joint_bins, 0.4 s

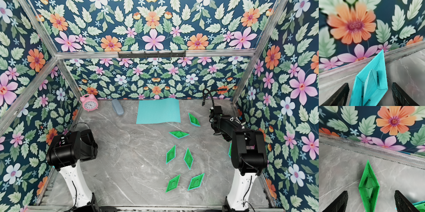R joints 1 115 78 -39 44 69, 413 -415 80, 18 -69 -70, -96 -27 2, 68. L joints 16 122 42 50 -46 -24, 376 538 33, 38 86 -34, 92 -40 1, 66. Camera -85 -24 910, 65 4 -76, 2 -100 -3

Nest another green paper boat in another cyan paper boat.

131 156 156 99 142 165 190 128 128 128 128 128 128 180
